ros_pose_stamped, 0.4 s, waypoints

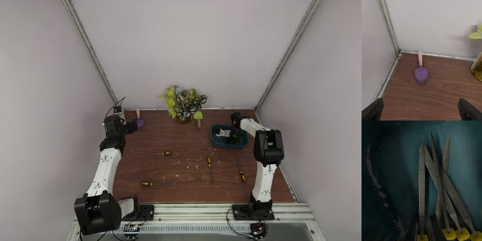R 416 -266 19, 5 13 -99, 92 -38 0, 17. L 400 365 275, 89 13 -44, 14 -99 0, 93. Camera -126 50 897, 65 1 -76, 0 -100 -2
right_pose: {position: {x: 0.4157, y: -0.2662, z: 0.0193}, orientation: {x: -0.830, y: -0.554, z: -0.058, w: 0.038}}
right_gripper: {position: 0.0166}
left_pose: {position: {x: 0.4005, y: 0.3654, z: 0.2751}, orientation: {x: -0.845, y: -0.063, z: -0.529, w: 0.036}}
left_gripper: {position: 0.0926}

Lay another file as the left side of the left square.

right_pose: {position: {x: 0.4149, y: -0.2661, z: 0.0159}, orientation: {x: -0.830, y: -0.554, z: -0.054, w: 0.040}}
right_gripper: {position: 0.0132}
left_pose: {position: {x: 0.4004, y: 0.3653, z: 0.2750}, orientation: {x: -0.846, y: -0.062, z: -0.529, w: 0.036}}
